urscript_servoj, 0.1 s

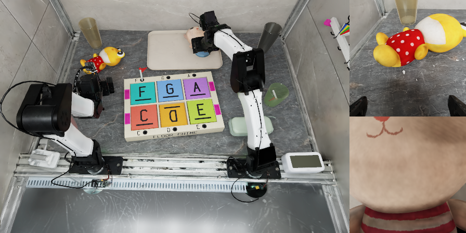R joints 18 145 127 -39 3 5, 596 -125 52, 53 10 -84, 19 -98 0, 76. L joints 2 88 18 43 -14 0, 364 357 68, 84 26 -47, 25 -96 -9, 92. Camera -197 -1 840, 45 1 -89, 2 -100 1
servoj([0.3167, 2.5300, 2.2079, -0.6739, 0.0607, 0.0928]) # right
rq_move(45) # right
servoj([0.0340, 1.5438, 0.3111, 0.7507, -0.2364, -0.0060]) # left
rq_move(0) # left

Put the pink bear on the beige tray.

servoj([0.3092, 2.5796, 2.2502, -0.6323, 0.1292, 0.1760]) # right
rq_move(60) # right
